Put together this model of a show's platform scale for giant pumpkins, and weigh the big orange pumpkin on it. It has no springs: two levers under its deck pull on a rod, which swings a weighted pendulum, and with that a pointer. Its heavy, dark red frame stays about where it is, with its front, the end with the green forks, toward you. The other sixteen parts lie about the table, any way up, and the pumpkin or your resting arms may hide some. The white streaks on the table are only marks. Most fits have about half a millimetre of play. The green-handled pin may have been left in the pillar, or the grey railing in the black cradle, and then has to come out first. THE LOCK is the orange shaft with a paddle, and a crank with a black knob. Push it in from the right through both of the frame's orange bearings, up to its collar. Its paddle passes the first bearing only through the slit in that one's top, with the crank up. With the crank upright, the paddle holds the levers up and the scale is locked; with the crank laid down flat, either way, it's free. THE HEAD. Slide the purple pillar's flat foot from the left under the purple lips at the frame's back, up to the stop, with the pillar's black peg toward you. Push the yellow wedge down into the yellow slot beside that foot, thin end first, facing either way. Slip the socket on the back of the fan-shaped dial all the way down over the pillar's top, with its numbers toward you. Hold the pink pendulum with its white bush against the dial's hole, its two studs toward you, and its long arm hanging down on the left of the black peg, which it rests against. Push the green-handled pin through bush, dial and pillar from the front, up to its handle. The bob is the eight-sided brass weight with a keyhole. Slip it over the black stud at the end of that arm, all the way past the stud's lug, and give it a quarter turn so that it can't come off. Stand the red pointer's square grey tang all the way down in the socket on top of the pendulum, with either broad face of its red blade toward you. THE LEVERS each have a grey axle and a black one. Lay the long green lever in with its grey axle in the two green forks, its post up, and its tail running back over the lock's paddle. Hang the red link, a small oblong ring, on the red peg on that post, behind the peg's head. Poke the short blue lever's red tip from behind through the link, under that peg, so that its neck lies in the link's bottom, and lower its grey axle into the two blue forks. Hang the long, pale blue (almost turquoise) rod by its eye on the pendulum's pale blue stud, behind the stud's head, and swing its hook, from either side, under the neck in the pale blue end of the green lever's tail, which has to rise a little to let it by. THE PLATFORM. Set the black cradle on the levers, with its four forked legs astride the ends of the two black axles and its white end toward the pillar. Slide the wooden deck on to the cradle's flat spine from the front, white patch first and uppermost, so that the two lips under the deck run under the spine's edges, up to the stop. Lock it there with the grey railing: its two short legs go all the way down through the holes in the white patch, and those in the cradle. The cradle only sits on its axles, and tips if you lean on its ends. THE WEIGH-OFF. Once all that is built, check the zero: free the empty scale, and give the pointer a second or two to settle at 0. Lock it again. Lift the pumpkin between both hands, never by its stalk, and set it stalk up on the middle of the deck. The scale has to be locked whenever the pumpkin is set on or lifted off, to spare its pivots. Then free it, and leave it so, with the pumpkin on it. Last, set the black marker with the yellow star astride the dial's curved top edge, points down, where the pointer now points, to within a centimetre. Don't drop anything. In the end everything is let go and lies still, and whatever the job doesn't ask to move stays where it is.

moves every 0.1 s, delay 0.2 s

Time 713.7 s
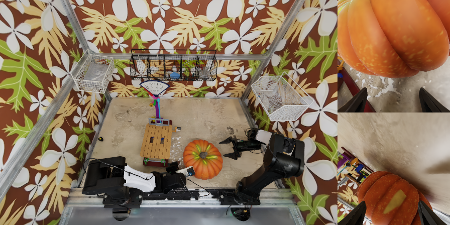C551 R583705339422562512531555422074 L520709314547561563539550423074

R496507496496502501500
R494508494496500501500
R493509494497499501500
R494507496
R495506496
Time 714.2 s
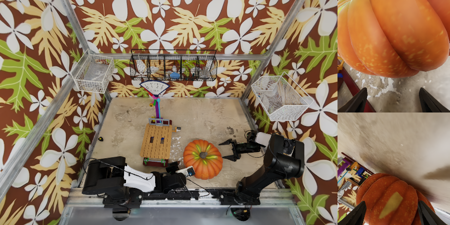C551 R582707338423562514527552419074 L520709314547561563539550423074

R496504496497499501500
R496502496497499501500
R496502496497499501500
R496502495497499501500
R497502495497499501500
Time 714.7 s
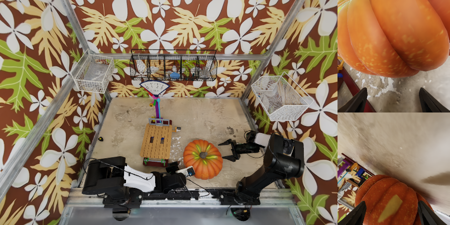C551 R581708338423562514527552419074 L520709314547561563539550423074

R498502496
R499501497
R499501497
R499501497
R499501498
hold
